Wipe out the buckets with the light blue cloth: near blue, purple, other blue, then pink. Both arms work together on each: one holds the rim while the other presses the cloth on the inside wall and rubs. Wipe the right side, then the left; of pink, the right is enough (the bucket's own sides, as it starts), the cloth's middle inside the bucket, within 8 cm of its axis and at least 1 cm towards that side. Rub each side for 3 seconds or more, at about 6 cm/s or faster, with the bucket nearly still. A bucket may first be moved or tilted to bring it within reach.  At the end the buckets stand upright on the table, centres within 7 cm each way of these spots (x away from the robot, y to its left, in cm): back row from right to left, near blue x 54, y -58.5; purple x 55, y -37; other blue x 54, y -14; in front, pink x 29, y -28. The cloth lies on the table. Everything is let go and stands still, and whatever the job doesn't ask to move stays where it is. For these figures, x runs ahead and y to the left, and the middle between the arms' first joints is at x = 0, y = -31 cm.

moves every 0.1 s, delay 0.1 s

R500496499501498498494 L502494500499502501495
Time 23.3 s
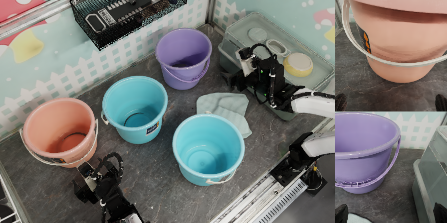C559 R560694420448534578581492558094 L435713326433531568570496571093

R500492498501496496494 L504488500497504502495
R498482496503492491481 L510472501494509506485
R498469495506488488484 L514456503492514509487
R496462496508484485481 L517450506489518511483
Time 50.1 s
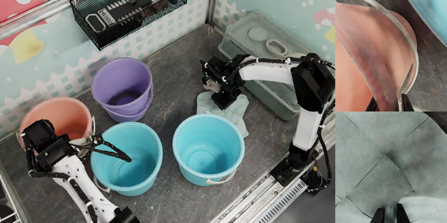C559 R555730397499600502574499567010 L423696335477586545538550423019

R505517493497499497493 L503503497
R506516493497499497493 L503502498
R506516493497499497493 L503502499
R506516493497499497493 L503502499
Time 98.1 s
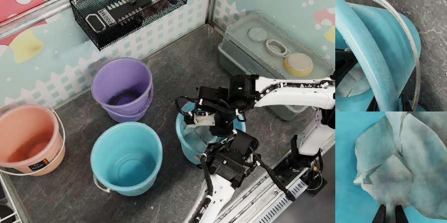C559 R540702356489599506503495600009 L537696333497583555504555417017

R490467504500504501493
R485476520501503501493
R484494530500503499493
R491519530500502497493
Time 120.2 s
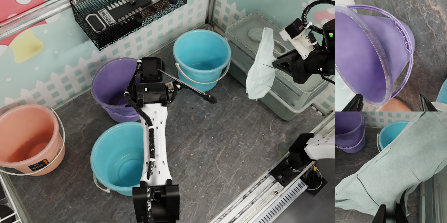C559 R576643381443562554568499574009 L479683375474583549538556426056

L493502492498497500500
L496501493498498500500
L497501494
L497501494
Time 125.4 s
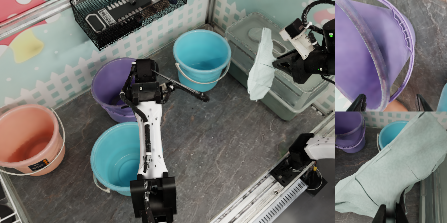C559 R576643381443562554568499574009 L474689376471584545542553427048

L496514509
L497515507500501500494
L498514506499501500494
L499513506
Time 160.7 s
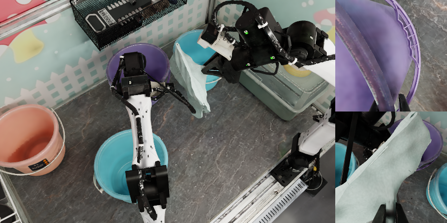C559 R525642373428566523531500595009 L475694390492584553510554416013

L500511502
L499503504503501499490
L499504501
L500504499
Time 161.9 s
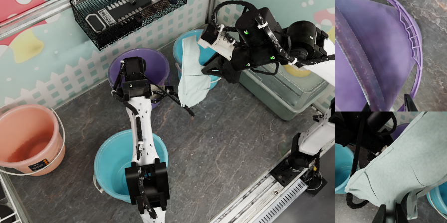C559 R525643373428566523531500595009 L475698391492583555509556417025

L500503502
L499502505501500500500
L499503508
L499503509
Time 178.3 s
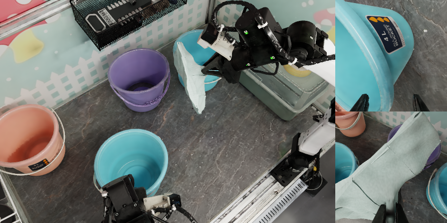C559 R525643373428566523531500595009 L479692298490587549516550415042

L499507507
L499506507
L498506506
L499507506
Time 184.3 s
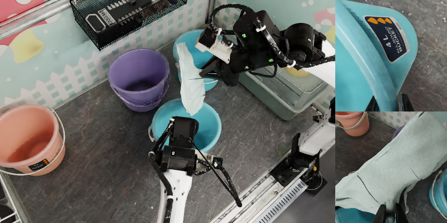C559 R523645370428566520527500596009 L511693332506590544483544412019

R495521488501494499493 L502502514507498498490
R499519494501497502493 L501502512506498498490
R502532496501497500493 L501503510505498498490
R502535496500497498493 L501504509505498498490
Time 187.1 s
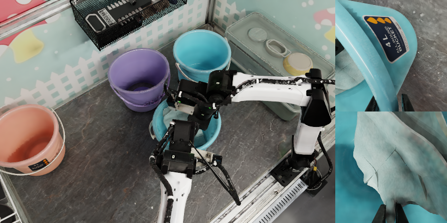C559 R524703365485598514537493592009 L511696336507586550485550415019

R509501499500501494493 L499503501
R509502499500501494493 L499502501
R508502499501501495493 L500502500
R506502499501501497493 L500503500
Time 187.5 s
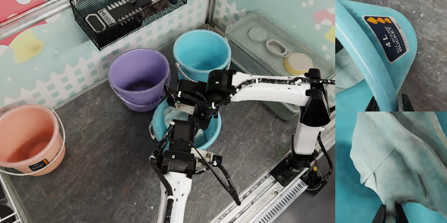C559 R525703365487598514538492592009 L511696336507586550485550415019

R504501499 L500503500
R502501500 L500502501
L500502500
L500502500
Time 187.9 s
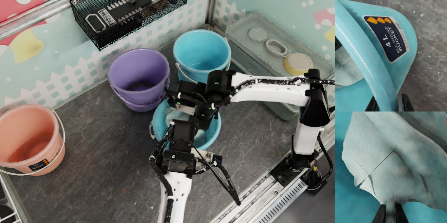C559 R526703365489598515538490592009 L511696336507586550485550415019

L500503500
L499502500
R504494511501501494493 L500503500
R507488521503503488493 L500503500
R508477520503502489493 L500503500
R512470515503501493493 L500502500
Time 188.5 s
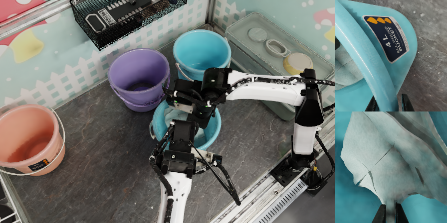C559 R525701367494599516539487591009 L511696336507586550485551415019

R519471499502500496493 L500502499
R521474488502500497493 L500502498
R517490478 L500502498
R512498471 L500502498
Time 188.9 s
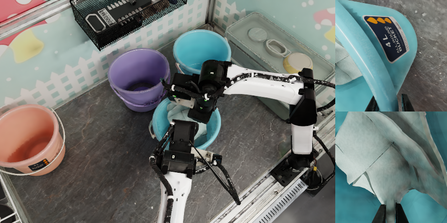C559 R528696368500599517539485591009 L511696337507586551485551415019

R507512480 L500502498
R502521494501502502493 L500502498
R496519515501502504493 L500502498
R494511528501502504493 L500502498
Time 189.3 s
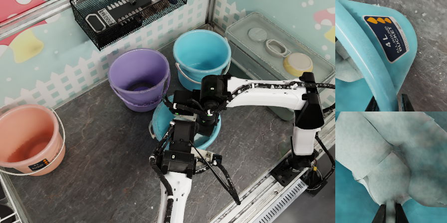C559 R530702360503598518537483591009 L511696337507586551485551415019

R491493533501501505493 L500502498
R490483531500499503493 L500502498
R493472518500498502493 L500502498
R502467507 L500502498
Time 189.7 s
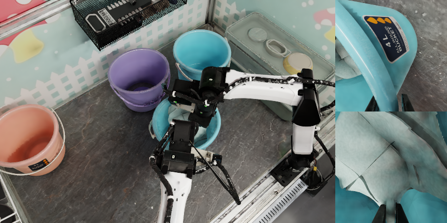C559 R529702368500598518541483590009 L511696337507586551486551415019

R513474492 L500502498
R517482481 L500502498
R514499474 L500502498
R510508471 L500502498
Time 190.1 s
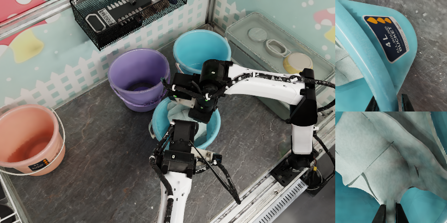C559 R529695366500598517539484591009 L511696337507586551486551415019

R505517486 L500502498
R498522503501502504493 L500502498
R494514520501501505493 L500502498
R492504531501501505493 L500502498
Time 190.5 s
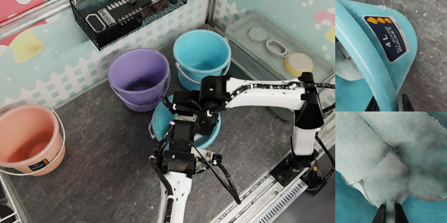C559 R530703360503598518537482591009 L511696337507586551486551415019

R490486532501500504493 L500502498
R489475527500499503493 L500502498
R496468512500498502493 L500502498
R509468500 L500502498
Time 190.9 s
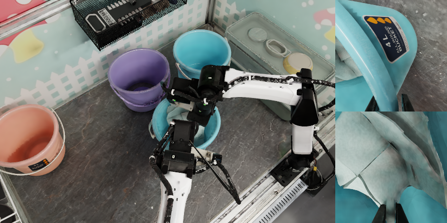C559 R527699369499598518540484590009 L511696337507586551486551415019

R516479486 L500502498
R516486476 L500502498
R512500473 L500502498
R508512475 L500502498
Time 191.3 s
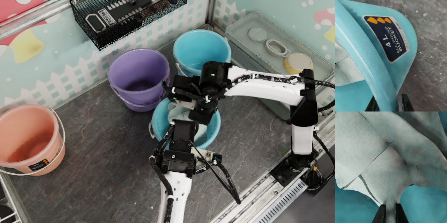C559 R529696365501598517539483591009 L511696337506586551486551415019

R502519495 L500502498
R496522512501502504493 L500502498
R492510525501501505493 L500502498
R490499533501500504493 L500501498
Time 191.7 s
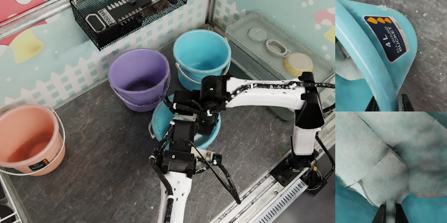C559 R530703361503598518538483591009 L511696337506586551486551415019

R490482529501499503493 L500502498
R490472522500498503493 L500501498
R502469505 L500501498
R514470494 L500501498
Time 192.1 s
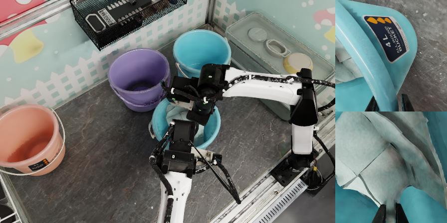C559 R527698369499598518540484590009 L511696337506586551486551415019

R516484482 L500501498
R514491472 L500501498
R509503474 L500501498
R505516481 L500501498
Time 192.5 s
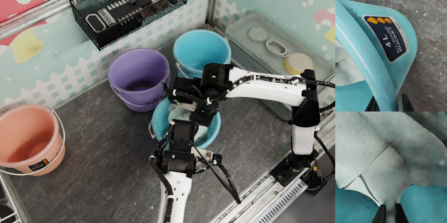C559 R529696365501598518539484591009 L511696337506586551486551415019

R499520503501502502493 L500501498
R495519519501502503493 L500501498
R492504529501501504493 L500501498
R490495534 L500501498
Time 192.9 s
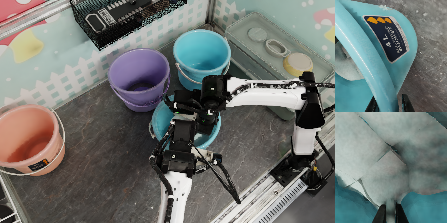C559 R530702361502598518538483591009 L511696337506586551486551415019

R491481526 L500501498
R494470517 L500501498
R506469499 L500501498
R515473489 L500501498
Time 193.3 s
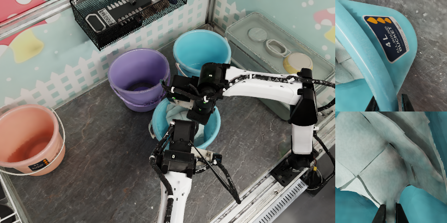C559 R527697369498598518540484590009 L511696337506586551486551415019

R509490487499493500493 L500501498
R499498488498488503493 L500501498
R489504489497483506493 L500501498
R480508490495480508493 L500501498
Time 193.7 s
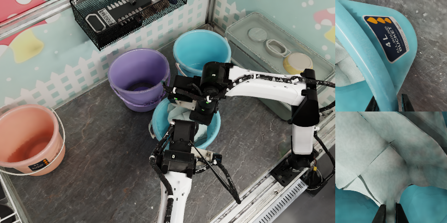C559 R529696366500599517535484592009 L511696337506586551486551415019

R482503492496484508493 L500501498
R480502492496484509493 L500501498
R480503492496485508493 L500501498
R481505491496484508493 L500501498
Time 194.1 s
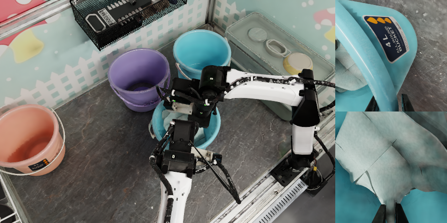C559 R525700364494599513522488597009 L511696337506586551486551415019

R485502492497488507493 L500501498
R485503493497489506493 L500501498
R486501493497490506493 L500501498
R486502494497490506493 L500501498
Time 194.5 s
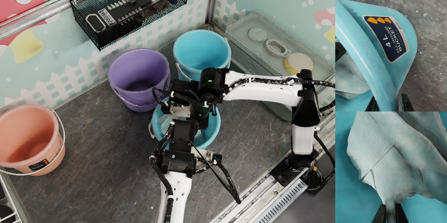C559 R522701363491599511513490599009 L511696337506586551486551415019

R485504493497490506493 L500501498
R485505493497490506493 L500501498
R484505493497490506493 L500501498
R486504494497492505493 L500501498
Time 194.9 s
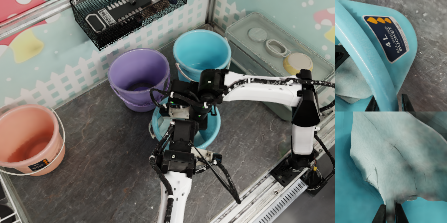C559 R521702363488599509508492599009 L511696337506586551486551415019

R488502495498493504493 L500501498
R489502496498495504493 L500501498
R489501496498496504493 L500501498
R490501496498496504493 L500501498
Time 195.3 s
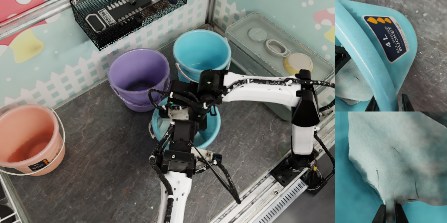C559 R520703362487599508504492600009 L511696337506586551486551415019

R490501496498496504493 L500501498
R492501496498497503493 L500501498
R495501498 L500501498
R497501499 L500501498
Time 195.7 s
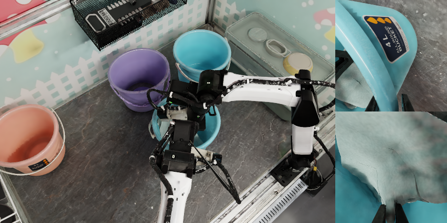C559 R518703361484599506502494600009 L511696337506586551486551415019

L500501498
L500501498
L500501498
L500501498
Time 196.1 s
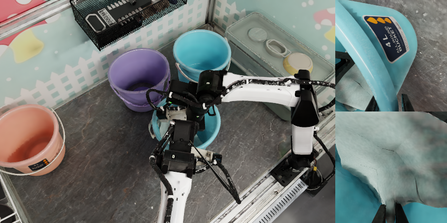C559 R517703361484599505501495600009 L511696337506586551486551415019

L500501498
R504494490 L500501498
R507487480 L500501498
R504475482 L500501498
R502463489 L500501498
R493461509501503501493 L500501498
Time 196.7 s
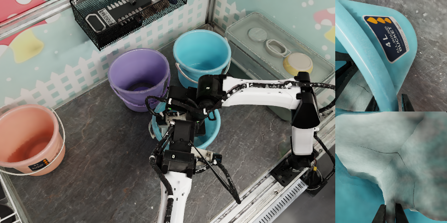C559 R517701356484599504498495600009 L511696337506586551486551415019

R487471521501503500493 L500501498
R494499529501503496493 L500501498
R504518532500503494493
R511529519500502495493
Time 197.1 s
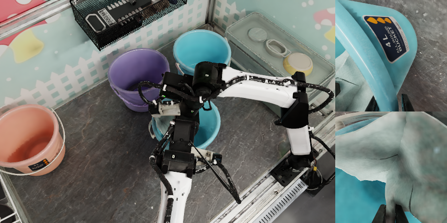C559 R511692359479598505499494600009 L511696337506586551487551415019

R510533506
R511522489
R510501480502500505493
R510473479503501507493
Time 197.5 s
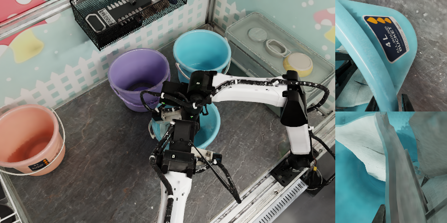C559 R515707361488599503499497600009 L511696337506586551487551415019

R514462482502503504493
R504457498502504503493
R495453510502505502493
R490465523503504502493
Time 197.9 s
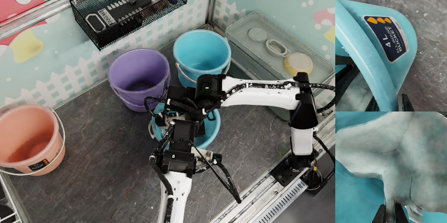C559 R516699355484599503497497600009 L511696337506586551487551415019

R491488531502503499493
R505518531501503494493
R510530526501502494493
R512529507502501497493
